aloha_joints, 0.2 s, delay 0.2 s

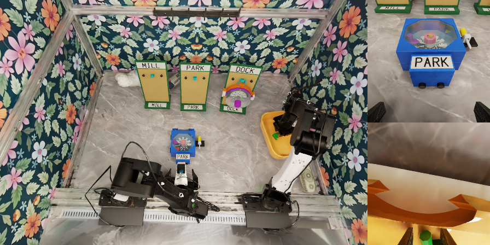R joints -18 114 74 -48 3 51, 340 -425 20, 1 -6 -100, -93 -35 2, 30. L joints -100 107 47 -50 -64 -112, 111 57 65, 91 0 -41, 0 -100 -1, 92. Camera -187 37 990, 51 2 -86, 3 -100 0
[-1.749, 1.868, 0.828, -0.871, -1.113, -1.948, 1.00, -0.311, 1.981, 1.286, -0.844, 0.051, 0.894, 0.33]

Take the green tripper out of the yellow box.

[-1.749, 1.868, 0.828, -0.871, -1.113, -1.948, 1.00, -0.299, 1.972, 1.270, -0.840, 0.050, 0.906, 0.32]
